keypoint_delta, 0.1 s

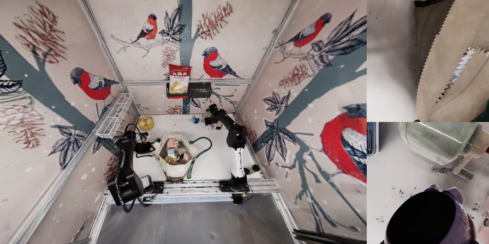R 250 784 654, -8 93 36, 97 -1 25, 64. L -227 710 336, 53 81 26, 84 -54 -4, 10. Camera 884, 0 76 65, 100 0 0

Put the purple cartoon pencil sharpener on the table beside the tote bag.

R500509508530494518452496501 L500500500495503500504497500
